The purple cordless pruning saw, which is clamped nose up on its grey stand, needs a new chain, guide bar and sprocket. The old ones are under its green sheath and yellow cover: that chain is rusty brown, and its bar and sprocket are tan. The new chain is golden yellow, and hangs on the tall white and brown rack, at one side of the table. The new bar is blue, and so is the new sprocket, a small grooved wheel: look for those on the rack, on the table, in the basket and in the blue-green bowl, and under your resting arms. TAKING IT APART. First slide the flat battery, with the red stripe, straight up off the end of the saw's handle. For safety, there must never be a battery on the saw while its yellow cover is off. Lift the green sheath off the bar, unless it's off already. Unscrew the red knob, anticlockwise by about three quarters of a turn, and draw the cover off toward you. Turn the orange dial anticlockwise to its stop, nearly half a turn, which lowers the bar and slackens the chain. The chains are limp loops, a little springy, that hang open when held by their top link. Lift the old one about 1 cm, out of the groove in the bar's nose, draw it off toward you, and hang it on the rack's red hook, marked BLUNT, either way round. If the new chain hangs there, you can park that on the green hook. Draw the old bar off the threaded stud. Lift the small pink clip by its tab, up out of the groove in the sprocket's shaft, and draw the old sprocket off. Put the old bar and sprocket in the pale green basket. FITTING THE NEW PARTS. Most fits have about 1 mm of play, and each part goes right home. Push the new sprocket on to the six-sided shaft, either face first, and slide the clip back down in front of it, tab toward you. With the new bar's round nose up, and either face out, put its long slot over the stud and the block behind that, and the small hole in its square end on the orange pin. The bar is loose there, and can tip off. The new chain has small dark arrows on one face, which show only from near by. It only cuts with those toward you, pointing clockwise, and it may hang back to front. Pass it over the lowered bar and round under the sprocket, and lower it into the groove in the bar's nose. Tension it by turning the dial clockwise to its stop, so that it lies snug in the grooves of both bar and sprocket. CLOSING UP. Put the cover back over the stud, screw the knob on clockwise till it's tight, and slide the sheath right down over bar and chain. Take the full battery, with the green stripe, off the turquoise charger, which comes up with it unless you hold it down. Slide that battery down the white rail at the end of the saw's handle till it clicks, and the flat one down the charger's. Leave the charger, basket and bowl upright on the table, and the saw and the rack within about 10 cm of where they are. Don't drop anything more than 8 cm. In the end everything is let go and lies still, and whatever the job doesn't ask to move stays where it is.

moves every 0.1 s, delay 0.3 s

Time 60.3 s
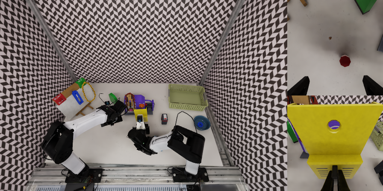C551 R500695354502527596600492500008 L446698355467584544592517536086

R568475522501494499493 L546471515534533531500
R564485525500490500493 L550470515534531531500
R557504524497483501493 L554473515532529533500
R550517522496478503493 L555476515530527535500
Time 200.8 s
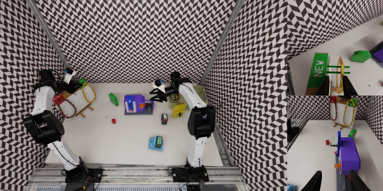C551 R513664376409542500500499600048 L394658401547552571585497447021

L505488497502502500500
L503490498
L502491498
L501495499
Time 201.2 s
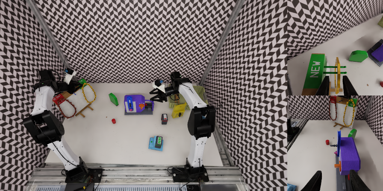C551 R513664376409542500500499600048 L395658400549551570583496444021

L501497500
hold
hold
hold
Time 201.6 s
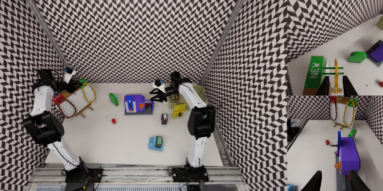C551 R513664376409542500500499600048 L395655400550550571583497444021

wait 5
L499502500
L499502500
L499502500
L499502500
hold
L503506505501499501500
L507509509502499501500
L507509510
L507509510
L503506511503499502500
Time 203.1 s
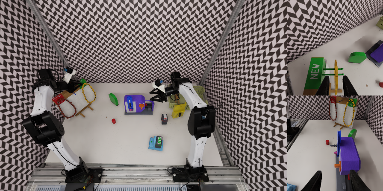C551 R513664376409542500500499600048 L396655400550550571582498443021

L502508510502498502500
L501508508
L501509508
L501510508
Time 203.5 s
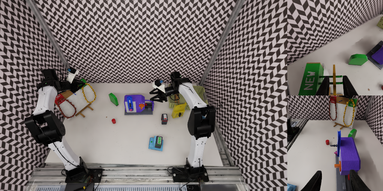C551 R513664376409542500500499600048 L399657402550549571582499443021

L500511507
L501513507
L501514508
L501514507
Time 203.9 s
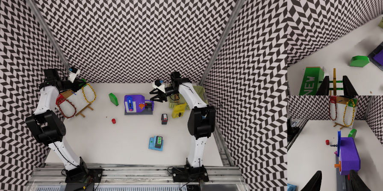C551 R513664376409542500500499600048 L400657404549548572582501443021

L500514506
L498514505
L497515505
L497515504
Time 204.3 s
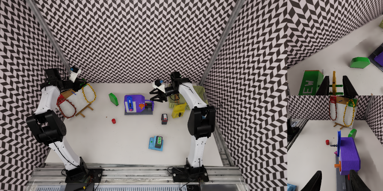C551 R513664376409542500500499600048 L401657405549548573582502443021

L497514504
L498512503
L499509503
L499505501
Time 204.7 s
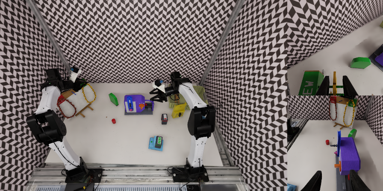C551 R513664376409542500500499600048 L401658406548548573583502444021

hold
hold
L500501500500501500480
L500501500500500500480
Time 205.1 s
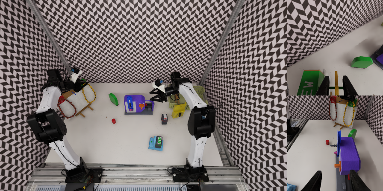C551 R513664376409542500500499600048 L401660407548549573583502444021

L500501500500500500493
hold
hold
hold
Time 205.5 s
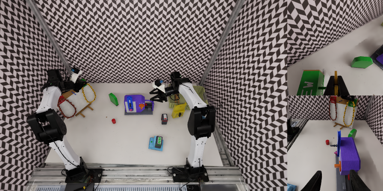C551 R513664376409542500500499600048 L401660407548549573583501444004

hold
hold
hold
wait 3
L500496499
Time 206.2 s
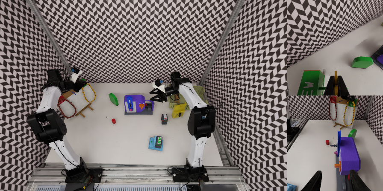C551 R513664376409542500500499600048 L401660407548549573583502444004

L500491499
L501487499
L501482499
L502479498
L505476497
L509478494
L513479491
L516478489503501501497
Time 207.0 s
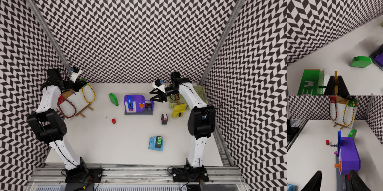C551 R513664376409542500500499600048 L401659406548550572583500445004

L517476486504501501497
L523476481503503500497
L530477476502506498497
L541478466498514495497
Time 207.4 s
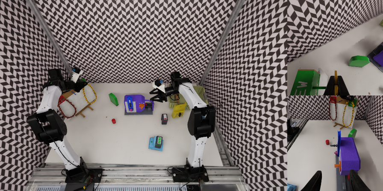C551 R513664376409542500500499600048 L402660405548552571583499444004

L547476458495521493497
L552474450496525492497
L555471445498527491497
L558471444500526491497
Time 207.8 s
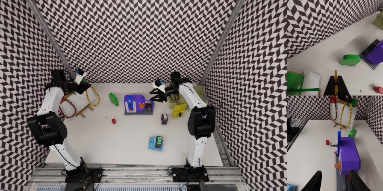C551 R513664376409542500500499600048 L411661400553554565580494440004

L558469442502525492497
L559471443503523492497
L559473444504522493497
L559477449505521493497
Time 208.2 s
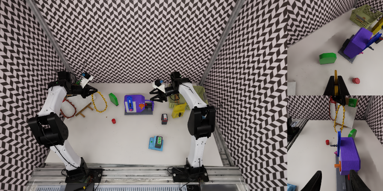C551 R513664376409542500500499600048 L425660388570555547563484424004

L558479453506520494497
L559481460508520494497
L560482467510519495497
L561485478513519496497
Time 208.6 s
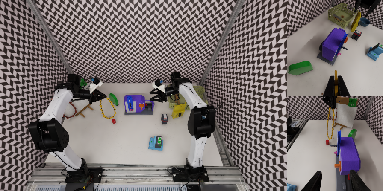C551 R513664376409542500500499600048 L444659374580552530545481413004

L561488487514519497497
L557492501515517498497
L553499514515516500497
L536499528512510500497
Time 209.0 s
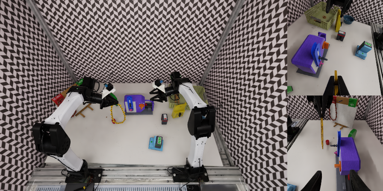C551 R513664376409542500500499600048 L464660364585550513524484404004

L521493534512506499497
L507485524510503498497
L502480513508502498497
L500481504506502498497
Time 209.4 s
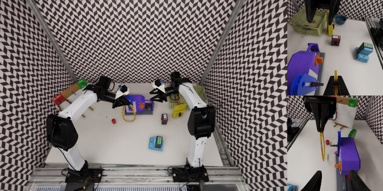C551 R513664376409542500500499600048 L480665367586551503509491401004

L499483501505501498497
L499486500503501498497
L499487500503501498497
L499487500503501498497
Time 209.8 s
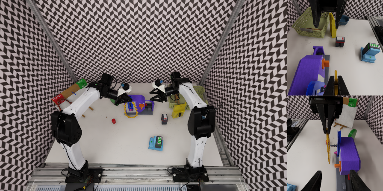C551 R513664376409542500500499600048 L482664372586551504507496400004

L499489500
L499492499
L499494499
L500495498
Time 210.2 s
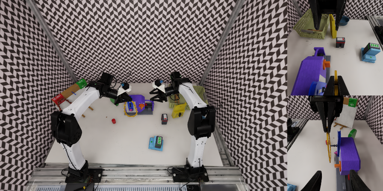C551 R513664376409542500500499600048 L482662372586550505506498400004

L501495498
L501496499
L500497499
L500497499
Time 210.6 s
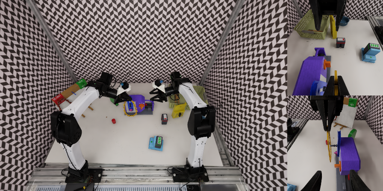C551 R513664376409542500500499600048 L481662372587550505506498400004

L500497500
L500498500
L500498500
L500498500
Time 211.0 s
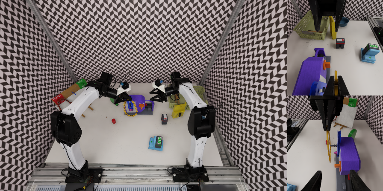C551 R513664376409542500500499600048 L481661372587549504506498400004

L500498500
L500498500
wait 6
L500499504498500500497
L500498507497500501497
L499500511496500501497
L499510512492501502497
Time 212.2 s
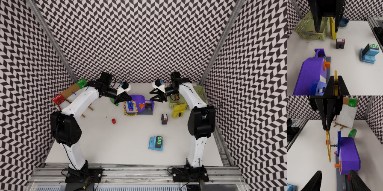C551 R513664376409542500500499600048 L481661372587549504506499400004

L499522512489501502497
L499525511489501503497
L499523510492501503497
L499519510494501502497
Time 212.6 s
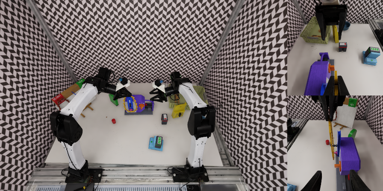C551 R513664376409542500500499600048 L482654375588547506506502400004

L500518510494500502497
L500520511494500501497
L500521512494500501497
L499521514495500502497
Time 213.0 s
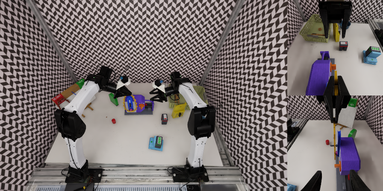C551 R513664376409542500500499600048 L481655378587548504505499400004

L499520512495500502497
L499519510496500502497
L499519508
L499522508
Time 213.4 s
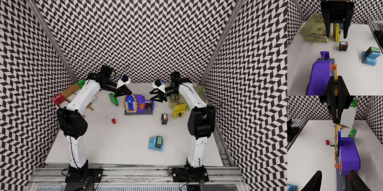C551 R513664376409542500500499600048 L481655380588548503505496400004

L499524508
L499527508
L499529508
L499529508
L500526507
L500523507
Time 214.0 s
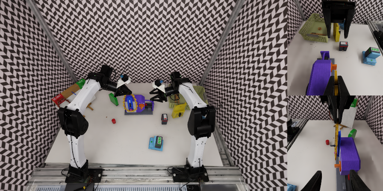C551 R513664376409542500500499600048 L481656380587548502505495400004

L500522507
L500521507
L500521507
L500519506
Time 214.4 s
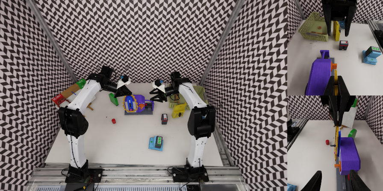C551 R513664376409542500500499600048 L481657380587549502505495400004

L500516506
L499510504
L499503500
L499500497
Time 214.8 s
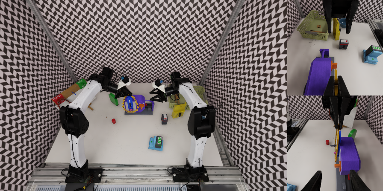C551 R513664376409542500500499600048 L481660381587549501505493400004

L500499497
L500500497
L500499497
L500499497
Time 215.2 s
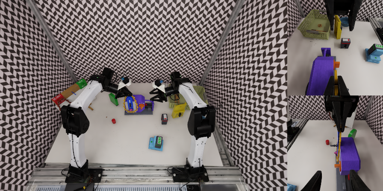C551 R513664376409542500500499600048 L481663383587549502505495400004

L500499497
L500499497
L500498498
L500498499
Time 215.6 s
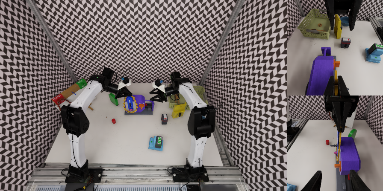C551 R513664376409542500500499600048 L481663383587550502505494400004

L500498499
L500498500
L500498500
L500498500
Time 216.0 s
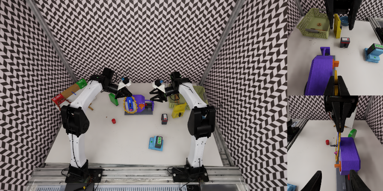C551 R513664376409542500500499600048 L481663382587550501505493400004

L500498500
L500498500
L500500499
L500502499502500499497
L500505499
L500505500503500499497
L500500501504500500497
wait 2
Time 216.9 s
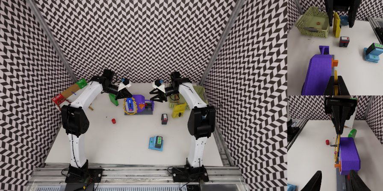C551 R513664376409542500500499600048 L481665382587550501505492400004

hold
hold
hold
hold
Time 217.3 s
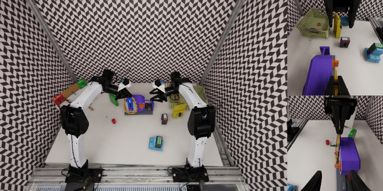C551 R513664376409542500500499600048 L481665382587549501505493400004

hold
hold
hold
hold
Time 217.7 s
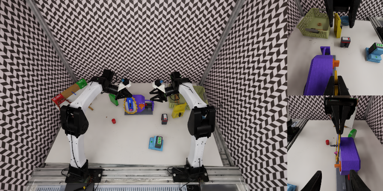C551 R513664376409542500500499600048 L481665382587549502505495400004

hold
L500500500
L501499500
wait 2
L500499500500500500514
L500499500500500500513
L500499500500500500510
hold
